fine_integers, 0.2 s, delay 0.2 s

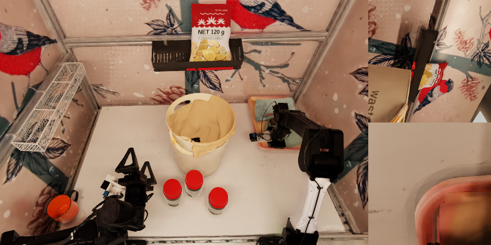R 426 -356 34, 13 -3 -99, 99 -7 13, 0. L 206 199 308, 100 1 10, -10 28 96, 94. Camera -125 50 876, 64 1 -77, -1 -100 -2
42571,-35604,3404,22240,20589,1074,0,20584,19902,30754,9330,12546,10425,9400

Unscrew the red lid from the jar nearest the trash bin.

38857,-34049,2717,22427,21061,808,0,20358,20132,30693,9034,12810,10077,9400
